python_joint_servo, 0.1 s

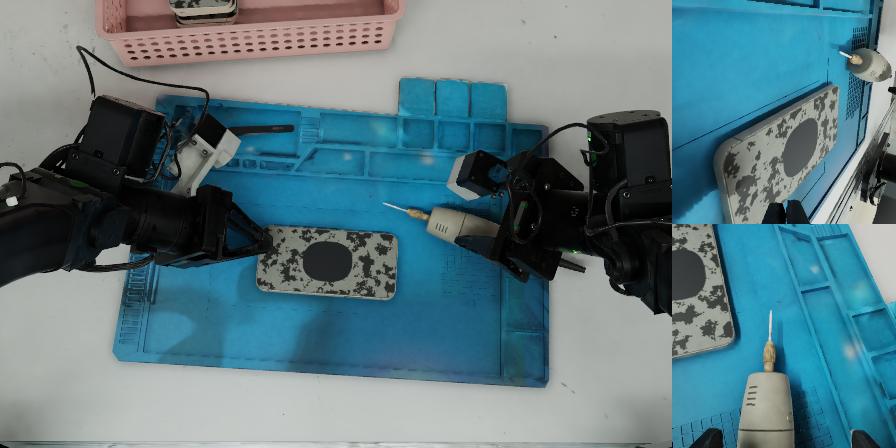R joints 9 83 32 -7 -35 -50, 279 -153 63, 34 64 -69, 92 -36 11, 60. L joints -22 99 41 -7 48 -27, 252 69 47, -1 -80 -61, -10 -60 79, 0. Camera -5 -6 859, 32 0 -95, 0 -100 0
right.servo_j([0.165, 1.443, 0.564, -0.129, -0.605, -0.873])
right.gripper.move(0.060)
left.servo_j([-0.378, 1.733, 0.721, -0.124, 0.845, -0.472])
left.gripper.move(0.000)

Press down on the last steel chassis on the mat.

right.servo_j([0.170, 1.523, 0.562, -0.124, -0.596, -0.862])
left.servo_j([-0.372, 1.788, 0.721, -0.106, 0.854, -0.454])
